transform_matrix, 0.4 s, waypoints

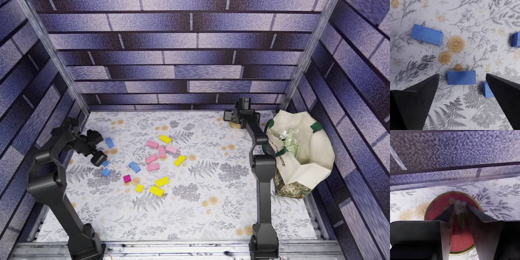R 660 -323 54, 74 -10 -66, -14 -99 0, 17. L 402 386 57, 24 -23 -94, -64 -77 2, 75. Camera -129 -65 888, 64 0 -77, -1 -100 0
right matrix: 0.655 -0.135 0.744 0.660 -0.087 -0.991 -0.104 -0.323 0.751 0.004 -0.660 0.054; gripper: 0.017
left matrix: 0.726 -0.643 0.243 0.402 -0.603 -0.765 -0.226 0.386 0.331 0.018 -0.943 0.057; gripper: 0.075

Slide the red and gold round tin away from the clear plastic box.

right matrix: 0.670 -0.104 0.735 0.637 -0.067 -0.995 -0.080 -0.306 0.740 0.004 -0.673 0.045
left matrix: 0.726 -0.643 0.242 0.402 -0.603 -0.765 -0.226 0.386 0.331 0.018 -0.944 0.057
